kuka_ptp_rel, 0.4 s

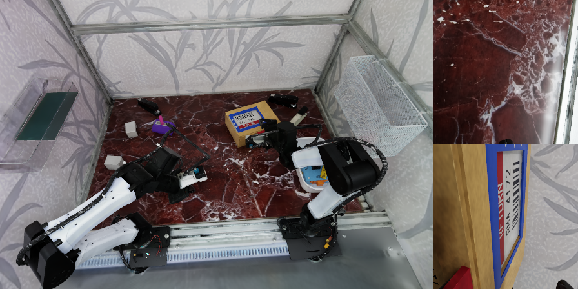R joints 14 90 29 40 -3 -91, 401 -190 107, 89 28 -36, 35 10 93, 70. L joints -42 51 39 -49 19 30, 122 112 131, 11 -56 -82, -98 -20 0, 0. Camera -199 32 872, 57 -2 -82, -6 -100 -2

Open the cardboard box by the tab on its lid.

R: PTP_REL {A1 0.10, A2 -5.01, A3 8.16, A4 -14.15, A5 0.29, A6 -0.08}
R: GRIP(69.1)
